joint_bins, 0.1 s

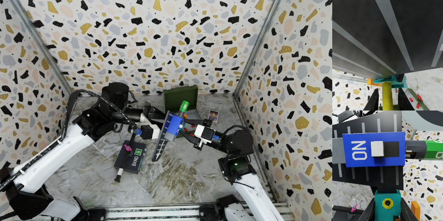R joints 15 47 40 26 -53 -14, 205 -111 418, 35 91 21, 76 -41 50, 34. L joints -44 87 94 -28 47 74, 213 -70 425, -4 -97 -24, -51 22 -83, 25. Camera -119 -55 884, 64 -2 -77, -3 -100 0

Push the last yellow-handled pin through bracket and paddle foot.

128 127 130 123 129 128 0 128 126 127 128 125 128 68
